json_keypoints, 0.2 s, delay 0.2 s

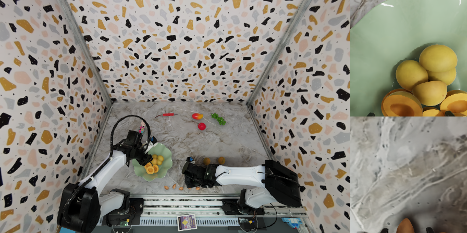R 118 -33 23, 19 31 -93, 27 -93 -25, 30. L 236 200 89, 31 -37 -88, -75 -66 1, 57. Camera -137 54 876, 65 -1 -76, 0 -100 1
{"right": {"points": [94.6, -69.5, 135.3, 111.2, -9.4, 29.7, 124.6, -56.0, 17.2]}, "left": {"points": [198.9, 243.5, 194.0, 207.4, 174.1, 89.1, 265.4, 225.2, 88.5]}}

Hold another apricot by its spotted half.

{"right": {"points": [97.3, -78.8, 158.1, 112.0, -14.4, 54.9, 124.3, -60.5, 40.0]}, "left": {"points": [204.0, 233.0, 207.6, 205.6, 160.2, 104.5, 269.3, 205.6, 103.1]}}
